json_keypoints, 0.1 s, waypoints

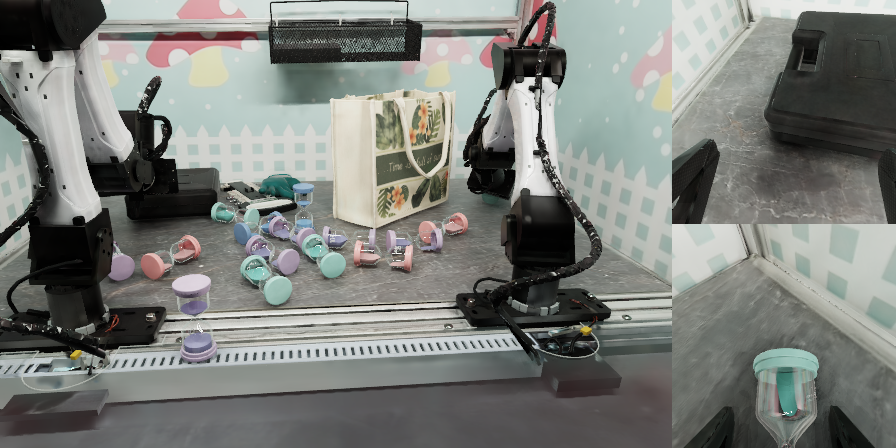R 544 -482 26, 71 -47 -51, -61 -78 -13, 57. L 387 331 108, 92 27 -29, 27 -96 -4, 93. Camera -560 28 346, 94 -9 -34, -9 -100 0
{"right": {"points": [458.1, -425.3, 88.2, 567.2, -452.3, 31.3, 520.4, -512.1, 21.5]}, "left": {"points": [277.3, 298.1, 142.3, 403.0, 276.9, 105.7, 371.9, 385.2, 110.3]}}

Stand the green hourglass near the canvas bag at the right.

{"right": {"points": [456.6, -424.7, 86.7, 564.5, -452.7, 29.4, 520.8, -509.7, 20.6]}}
